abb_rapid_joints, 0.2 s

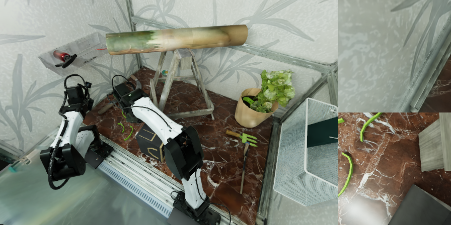R joints 71 112 108 -67 17 32, 186 99 199, 36 22 -91, 58 -81 3, 18. L joints 45 28 20 -25 -15 31, 144 497 151, 42 74 -53, 50 -67 -54, 22. Camera -117 -236 782, 54 32 -78, 51 -86 0
T_ROB_R: MoveAbsJ [71.4,111.6,108.3,-66.8,16.6,31.8], vmax, fine, tool0;
T_ROB_R: g_MoveTo 18.0;
T_ROB_L: MoveAbsJ [45.1,27.9,20.4,-24.8,-14.8,30.8], vmax, fine, tool0;
T_ROB_L: g_MoveTo 21.9;

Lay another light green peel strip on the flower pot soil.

T_ROB_R: MoveAbsJ [74.8,118.5,112.9,-64.9,14.9,37.1], vmax, fine, tool0;
T_ROB_R: g_MoveTo 19.0;
T_ROB_L: g_MoveTo 22.1;
